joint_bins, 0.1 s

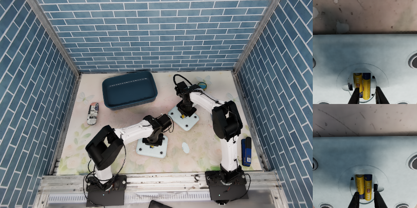R joints 25 122 93 -61 0 72, 367 -138 37, -1 1 -100, -74 -67 0, 17. L joints -51 105 67 -52 0 -40, 196 61 33, 0 1 -100, -20 -98 -1, 18. Camera -112 43 980, 51 -1 -86, -4 -100 -1

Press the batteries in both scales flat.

128 128 128 128 128 126 46 128 128 128 128 128 126 46
